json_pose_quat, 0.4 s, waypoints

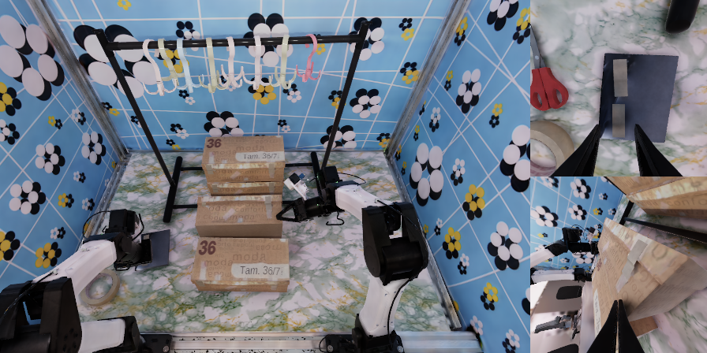R 336 -93 137, -5 92 -40, 47 -33 -82, 0. L 249 344 39, 30 10 -95, 24 -97 -3, 43. Camera -118 -51 879, 64 1 -77, 0 -100 -1
{"right": {"position": [0.336, -0.093, 0.137], "rotation": [0.537, -0.808, -0.214, -0.113], "gripper": 0.000}, "left": {"position": [0.249, 0.344, 0.039], "rotation": [0.033, -0.980, -0.115, -0.157], "gripper": 0.043}}

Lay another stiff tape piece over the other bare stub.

{"right": {"position": [0.336, -0.097, 0.124], "rotation": [0.510, -0.826, -0.212, -0.113]}, "left": {"position": [0.253, 0.343, 0.009], "rotation": [0.022, -0.979, -0.118, -0.167], "gripper": 0.044}}
